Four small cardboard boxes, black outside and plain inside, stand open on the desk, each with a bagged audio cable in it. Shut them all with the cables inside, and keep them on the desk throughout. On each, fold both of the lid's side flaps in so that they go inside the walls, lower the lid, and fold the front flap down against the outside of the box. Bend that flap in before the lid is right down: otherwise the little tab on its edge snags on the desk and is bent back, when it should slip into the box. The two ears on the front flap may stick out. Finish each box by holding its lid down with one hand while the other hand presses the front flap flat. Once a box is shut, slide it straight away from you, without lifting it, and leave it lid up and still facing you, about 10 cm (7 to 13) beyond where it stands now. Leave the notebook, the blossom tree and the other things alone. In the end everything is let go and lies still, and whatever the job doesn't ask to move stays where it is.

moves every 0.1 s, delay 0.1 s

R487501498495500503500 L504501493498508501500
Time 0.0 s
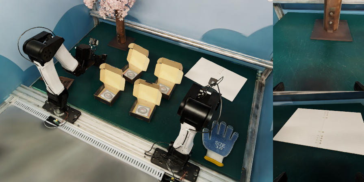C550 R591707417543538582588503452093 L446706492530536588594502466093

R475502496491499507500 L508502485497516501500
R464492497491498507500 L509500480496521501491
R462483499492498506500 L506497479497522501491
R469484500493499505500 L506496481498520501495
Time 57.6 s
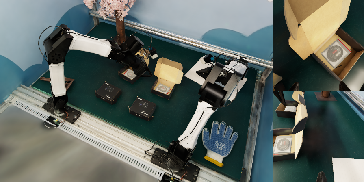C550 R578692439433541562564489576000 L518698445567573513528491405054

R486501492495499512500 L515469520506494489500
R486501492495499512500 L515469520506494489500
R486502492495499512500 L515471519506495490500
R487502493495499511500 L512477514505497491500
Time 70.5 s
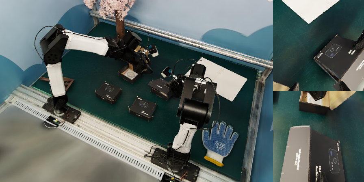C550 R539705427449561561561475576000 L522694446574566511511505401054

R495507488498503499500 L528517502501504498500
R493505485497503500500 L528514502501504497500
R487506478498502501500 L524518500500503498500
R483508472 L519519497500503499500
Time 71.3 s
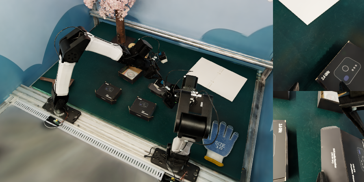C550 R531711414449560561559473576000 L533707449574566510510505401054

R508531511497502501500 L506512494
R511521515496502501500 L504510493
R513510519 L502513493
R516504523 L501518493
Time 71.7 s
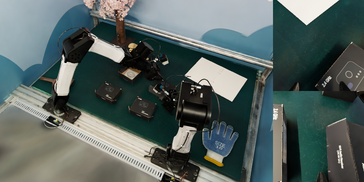C550 R532718418449562560560476576000 L535708449576564511510505401054

R513505515 L498527492
R508509505497501501500 L496531491499502503500
R504510499496500502500 L494531490498502503500
R503511498496500502500 L494527490498502503500
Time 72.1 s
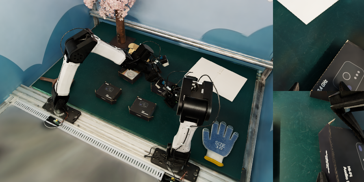C550 R535717422450561562560473575000 L536713450577563511510506401054

R503510498496501502500 L494524490499502503500
R503510498496501502500 L493524490498502504500
R503510499496500502500 L491523489498502505500
R503509501496500502500 L489522488497502507500
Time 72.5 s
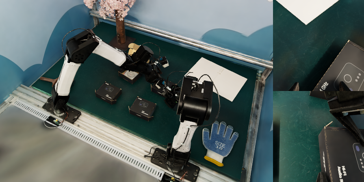C550 R535718422450562561561475575000 L536713450578562511510506401054

R503505503 L489519489497501507500
R503502505 L490516489497501506500
R504501506 L490515489497501506500
R504501506 L490515489497502506500
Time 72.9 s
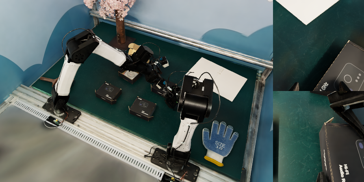C550 R535719422448562558561479577000 L536713450578562511510506401054

R504501506 L490515489498502506500
R505501506 L491515489498502506500
R505501506 L490515489497501506500
R505500506502501498500 L490515489497501506500
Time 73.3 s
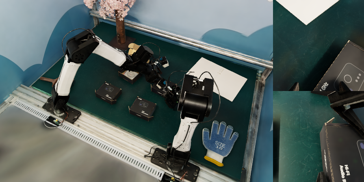C550 R535719422447562558560480577000 L536713450578562511510506401054

R505500505502501498500 L491515489497501506500
R505500505502502497500 L491514489497501506500
R505500505502502497500 L491514490497501506500
R505500505502502497500 L491514490497502506500
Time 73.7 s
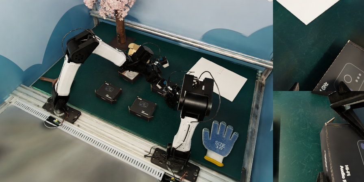C550 R535719422447562558560480577000 L536713450578562512510507401054

R505500505502502498500 L492513491497502505500
R504499505502501498500 L492513491497502505500
R499500495 L492512491497502505500
R494502485501500498500 L492512491497502505500
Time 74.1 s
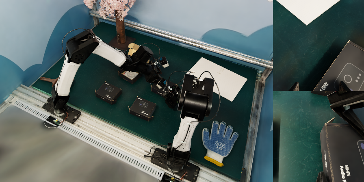C550 R535719422447562558560480577000 L536713450578561512510507401054

R500495477500500499500 L489503489496502507500
R505488470 L487493488495503508500
R503480476498501502500 L480482487495503507500
R496482480496502505500 L477470489495504504500
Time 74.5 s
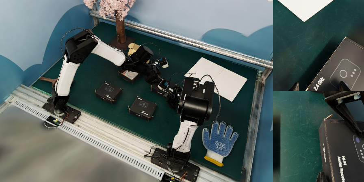C550 R540715420452561563562473574000 L533713447574567509509504400054

R485486484495501508500 L472461493496504500500
R482487488494502510500 L473450500498503495500
R482488490495502510500 L481448504500502492500
R481486494495501510500 L482446512500501490500
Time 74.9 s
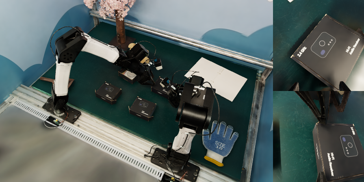C550 R539711420452560565565474572000 L521708441568573501505497400054

R482484498496501510500 L480447514500502489500
R482481503497501510500 L475448514499503490500
R484483500498500509500 L485455513501502490500
R485483504498500509500 L486455516501503489500
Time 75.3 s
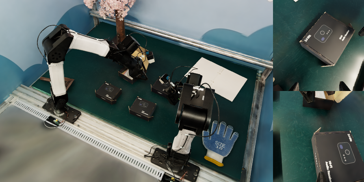C550 R537707422451558565568478570000 L511698443569572497504491400054

R485483507499501509500 L483457518501503489500
R483480513500501510500 L475455523500503489500
R485486508499500509500 L483458521502502489500
R487491511498500509500 L485459523502503488500
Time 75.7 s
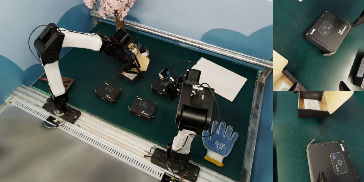C550 R535701428450553569571479568000 L502693448570571493505486401054

R488494515497500510500 L485463527502503488500
R486493520497500511500 L481461533502503488500
R487493514498499510500 L487460532504502488500
R487492515498499510500 L491459534505503487500
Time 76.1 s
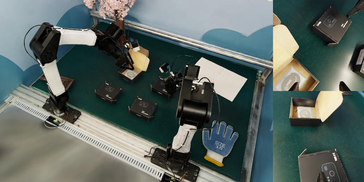C550 R535700435449551570573482566000 L494692454571570490506480402054

R487493518498499510500 L492462537505503487500
R486494524498499511500 L488466544505503488500
R486495517498499510500 L491473541505502489500
R486495516498499511500 L491482540503502491500
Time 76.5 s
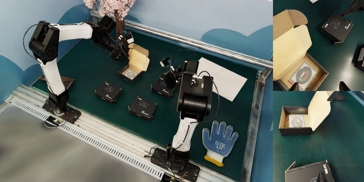C550 R536699443449548572576485564000 L488688463574566489505478403054

R486494518498499511500 L492487540502503491500
R486493523498499512500 L491488546502503491500
R486495518498498510500 L492487543504502491500
R485495512497498510500 L494487537505502492500
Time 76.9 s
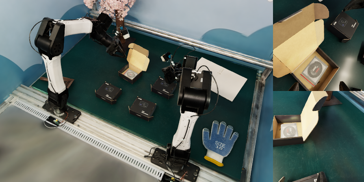C550 R536698451448544573578490562000 L484690473575565485505472404054

R484495508497497509500 L498487531505503492500
R484496507497497509500 L499488532506502492500
R484497505497497508500 L498489532505501492500
R484498502497497507500 L498489529506501492500
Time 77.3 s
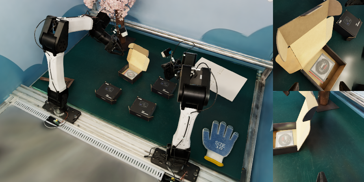C550 R535696456447541574579493561000 L482692477575564482504470405054

R485499501497497507500 L500487527506501492500
R485499500497497506500 L501486526507501493500
R486499500497497506500 L501486526507500493500
R486499500497497506500 L501486526507500493500
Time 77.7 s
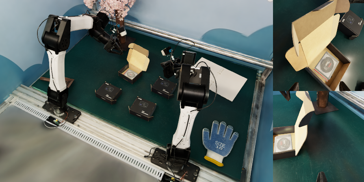C550 R534696458447540575580495560000 L481693481575563481503469405054

R486499500497497506500 L500487526506500493500
R486500498497496505500 L501486524506500493500
R486501496497496504500 L502486522507500493500
R486501495497496504500 L502485519507500493500
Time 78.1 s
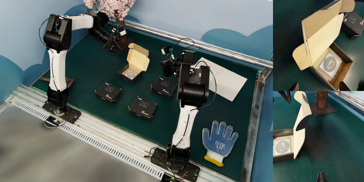C550 R534695460446539575580495560000 L480694482575563481503468405054

R486502494497496504500 L503484519507500493500
R487502494497496504500 L503484519507499493500
R487502494497496504500 L503484520507499493500
R489502495497496504500 L502486517507499494500
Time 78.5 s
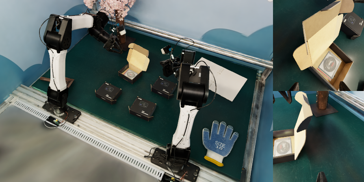C550 R532695459444538574579497561000 L480692485577561482502470405054

R492502495497498503500 L502491512505500496500
R496503496 L502496506503500498500
R499503497 L502499502
R500503498
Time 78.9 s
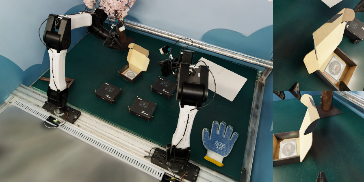C550 R531695459442538573578499562000 L481690487579559484501473404054

R500503498
R501502498
R501502499
hold
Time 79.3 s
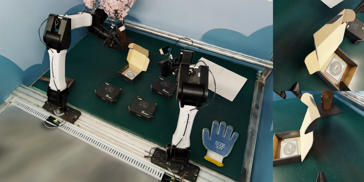C550 R531695458442538572578500562000 L481690487579559485501474404054

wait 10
R497504506502500499500 L505507500503504496500
R494508512 L510513501505507491500
R488518520 L516526501505510489500
R482524526 L519536500503511488500
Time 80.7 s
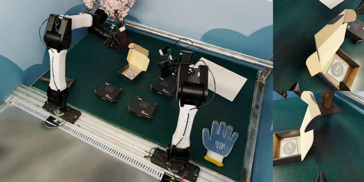C550 R529700459442539571578501563000 L482693488581556484497475403054

R486513524503501500500 L516527499503509491500
R488505525505501500500 L517520496503505494500
R490499527506502500500 L518513496503503496500
R490497530506502499500 L520511495502502497500
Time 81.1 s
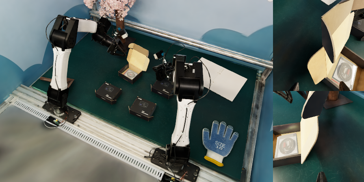C550 R524708464441541570577503564000 L487703488582553479491476403054

R487501527504502499500 L521512493
R486494513503502500500 L510509489
R487487503503502500500 L501504487498501499500
R485482495503502500500 L493496485
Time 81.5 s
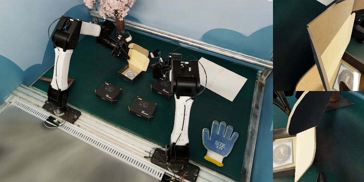C550 R519710467441541569577502564000 L491707484582552477489475404054

R484479489503502500500 L490486483
R483472493505502500500 L489481482
R483467499507502500500 L491474484504500497500
R484469507507502500500 L495474488504500497500
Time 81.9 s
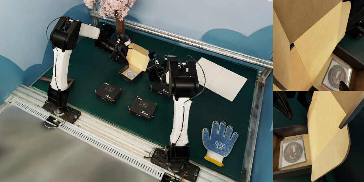C550 R514710463440543568576504565000 L488707478581553475489472405054

R485475510506502500500 L498479489504500497500
R487478512505502500500 L501484491503500497500
R489477514506502500500 L502487491502500498500
R494477514506502500500 L503487494503500498500
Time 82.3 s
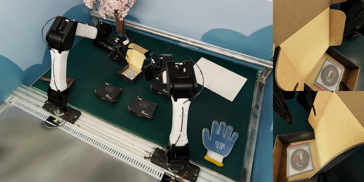C550 R509708464440542568576503565000 L487705476582553476490473404054

R497479511506501500500 L504486495503500497500
R503481506505501500500 L507487494504500497500
R507481503506501500500 L508487492504500498500
R521481496504504500500 L507487492503501498500
